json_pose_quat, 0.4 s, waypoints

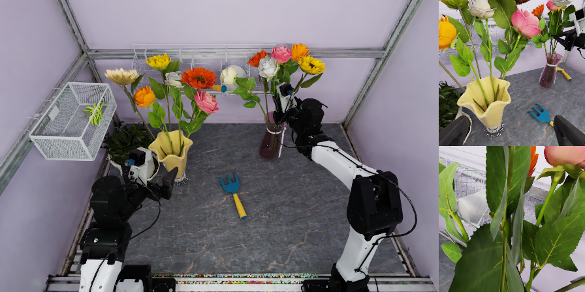R 563 -135 318, 92 39 -3, 39 -89 25, 4. L 260 233 324, 90 -40 -15, -40 -92 1, 88. Camera -139 64 889, 64 0 -77, 0 -100 0
{"right": {"position": [0.563, -0.135, 0.318], "rotation": [0.053, -0.680, -0.231, -0.694], "gripper": 0.004}, "left": {"position": [0.260, 0.233, 0.324], "rotation": [0.136, 0.743, -0.153, 0.637], "gripper": 0.088}}

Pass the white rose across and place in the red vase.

{"right": {"position": [0.564, -0.131, 0.288], "rotation": [0.086, -0.689, -0.243, -0.678], "gripper": 0.000}, "left": {"rotation": [0.135, 0.743, -0.152, 0.637], "gripper": 0.089}}
